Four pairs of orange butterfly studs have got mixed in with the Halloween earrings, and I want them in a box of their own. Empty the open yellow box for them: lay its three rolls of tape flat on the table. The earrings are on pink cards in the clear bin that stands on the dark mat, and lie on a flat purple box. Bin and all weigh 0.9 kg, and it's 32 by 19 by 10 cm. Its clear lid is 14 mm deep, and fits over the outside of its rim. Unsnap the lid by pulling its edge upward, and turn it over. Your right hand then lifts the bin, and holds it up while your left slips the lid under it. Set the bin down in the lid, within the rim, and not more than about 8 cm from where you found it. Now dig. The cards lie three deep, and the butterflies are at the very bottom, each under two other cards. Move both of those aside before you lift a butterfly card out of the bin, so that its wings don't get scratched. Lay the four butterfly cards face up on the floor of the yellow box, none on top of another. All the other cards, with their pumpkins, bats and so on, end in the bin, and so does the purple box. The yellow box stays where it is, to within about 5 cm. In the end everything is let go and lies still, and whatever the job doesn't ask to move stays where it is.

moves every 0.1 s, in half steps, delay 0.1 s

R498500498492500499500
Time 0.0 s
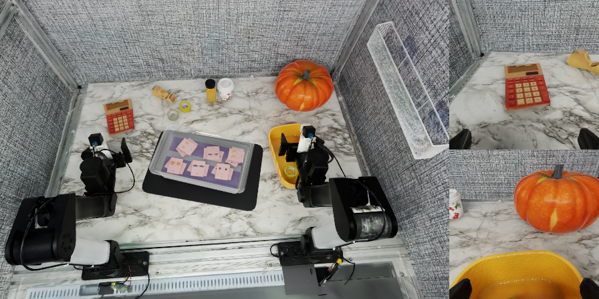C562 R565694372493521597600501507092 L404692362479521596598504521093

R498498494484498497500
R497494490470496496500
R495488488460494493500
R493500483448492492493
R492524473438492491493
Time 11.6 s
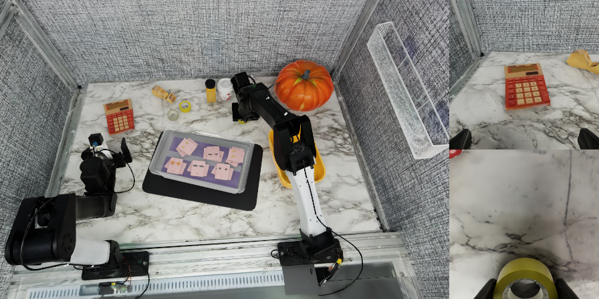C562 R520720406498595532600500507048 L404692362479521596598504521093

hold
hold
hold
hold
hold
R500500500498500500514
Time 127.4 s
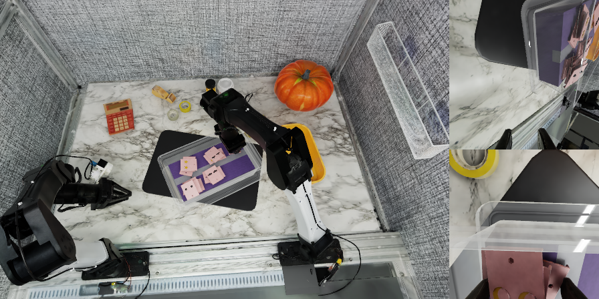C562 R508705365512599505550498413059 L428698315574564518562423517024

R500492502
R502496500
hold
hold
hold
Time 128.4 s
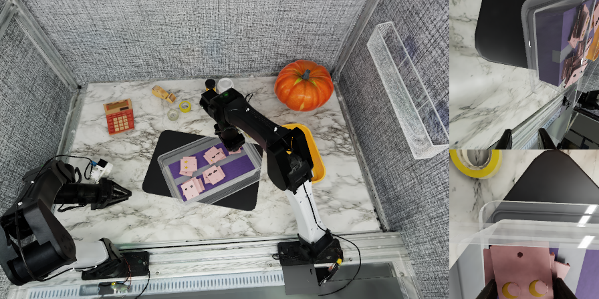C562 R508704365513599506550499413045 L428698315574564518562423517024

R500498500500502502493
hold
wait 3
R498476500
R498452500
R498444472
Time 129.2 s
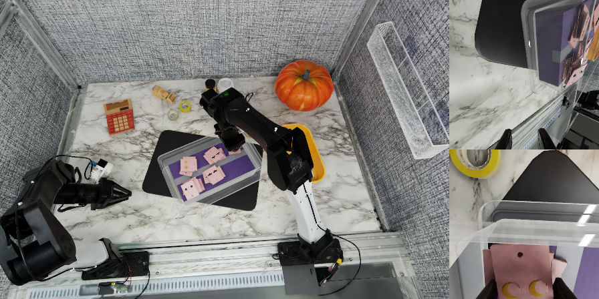C562 R508702365512599506550500413045 L428698315574564518562423517024

R500452442
R506472426496500496490
R500494416494498496490
R498512420
R500524426
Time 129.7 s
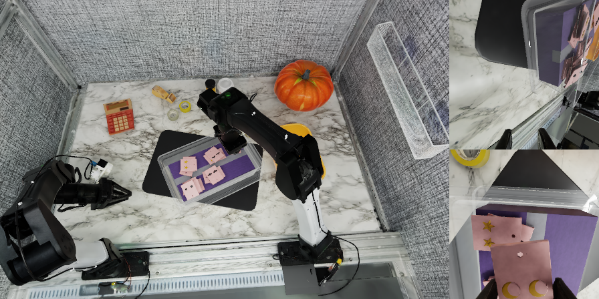C562 R509694353512599507551500414045 L428698315574564518562423517024

R493518455
R490524477
R491534489
R493542487
R491534489
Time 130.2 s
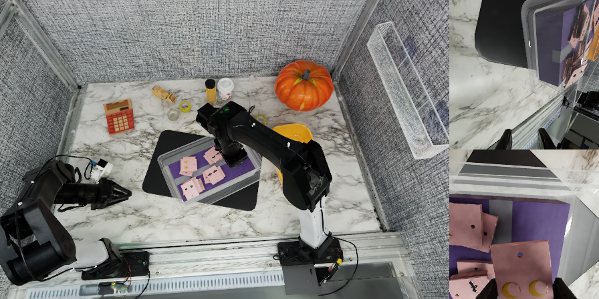C562 R510698346513599505550498414045 L428698315574564518562423517024

R488528495
R490522499
R490524499
R492526497
R494524498
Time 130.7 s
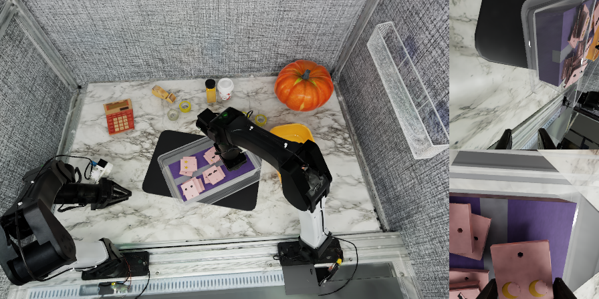C562 R509702346512599506550499413045 L428698315574564518562423517024

R494522496
R492522497
R494520496
R494516496
R496514494
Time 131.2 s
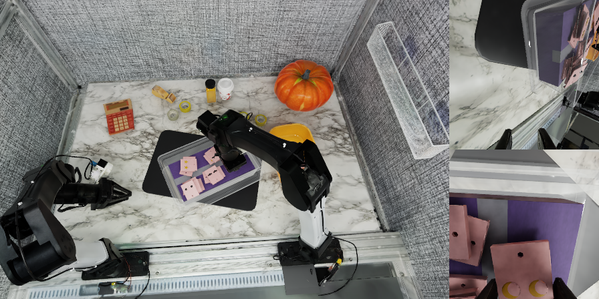C562 R509704346512599507550500413045 L428698315574564518562423517024

R496512494500500500504
R496512494
R496512494500500500490
R494508498
R496504498500500500504
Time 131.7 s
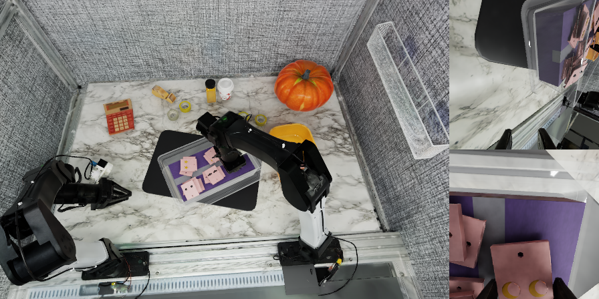C562 R508705345512599507550500413045 L428698315574564518562423517024

R498502500
R500502500498500498490
hold
R500502500498500498514
R500502500498500498509
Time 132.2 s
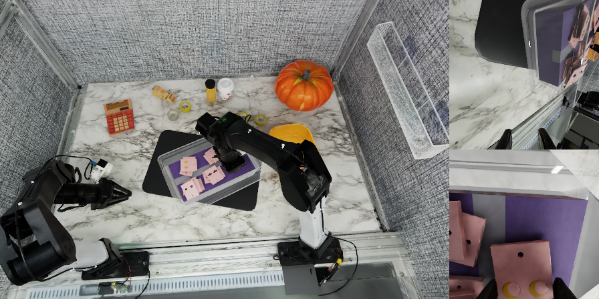C562 R508705345512599507550501413047 L428698315574564518562423517024

R500502500498500498505
hold
hold
R502506500
R502506498
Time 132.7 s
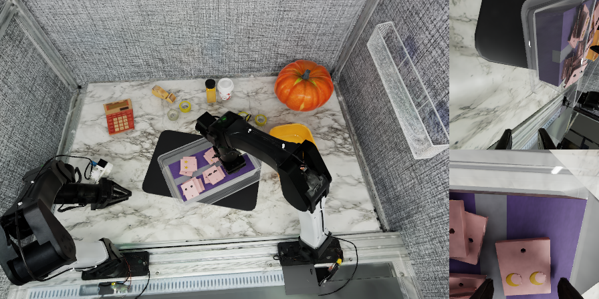C562 R508704345512599507550500413054 L428698315574564518562423517024

R502492498498496500500
R502474500500492500500
R500464500500478500500
R500458500500462500500
R502458500500452498500
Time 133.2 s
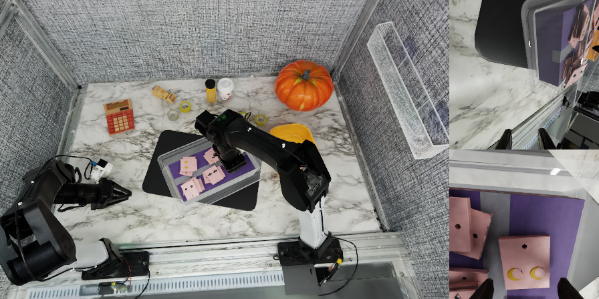C562 R508702345512599507555499417054 L428698315574564518562423517024

R504456500500446498500
R504454506502442500500
R503456512504442500500
R504460520504440502500
R506462531506442502500
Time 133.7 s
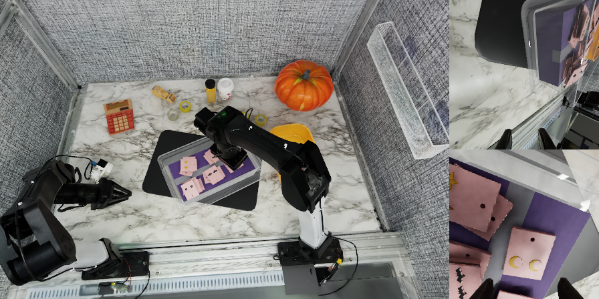C562 R507699345512599507579495438054 L428698315574564518562423517024

R507466537506442502500
R507472543506442502500
R507476545506442502500
R505482546506440502500
R502488548506440502500
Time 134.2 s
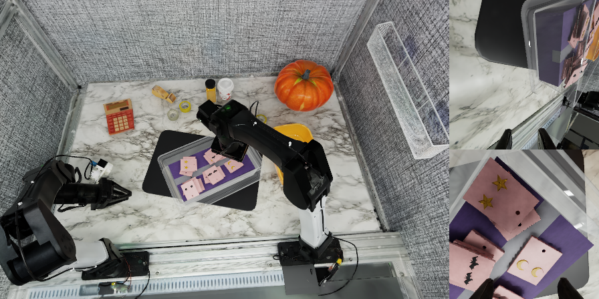C562 R508696351509599510595495468054 L428698315574564518562423517024

R500492550504440502500
R496494550504442502500
R496498550502442502500
R496500548502440502500
R497498546502440504500
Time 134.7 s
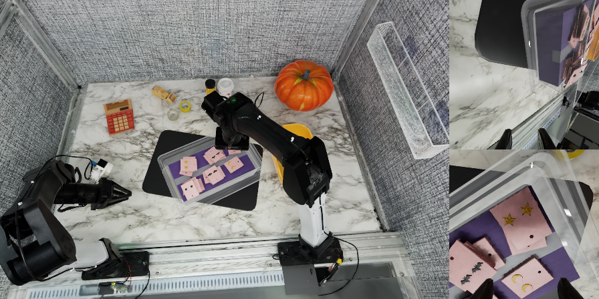C562 R509695358506599511600494501054 L428698315574564518562423517024

R497498546502440504500
R494496548504440504500
R493500546504446504500
R493506542504450504500
R494506532504464504500
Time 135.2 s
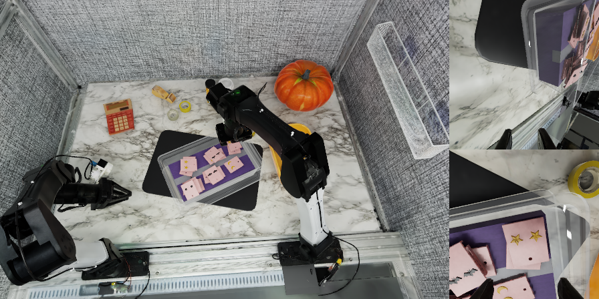C562 R510695364502599511594494533054 L428698315574564518562423517024

R494508524504476504500
R495510520506486506500
R493512519506492506500
R495518518506494506500
R499520516504496506500
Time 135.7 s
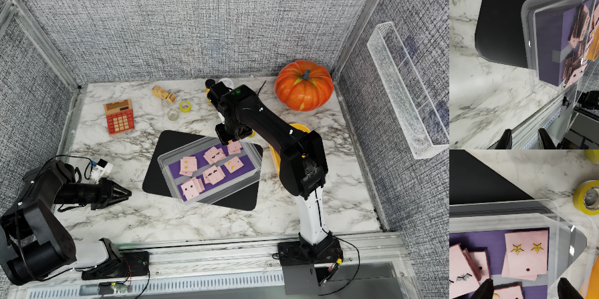C562 R509697365501599512591494542054 L428698315574564518562423517024

R499522512
R499514514
R499508514504500504500
R499506514
R499506512
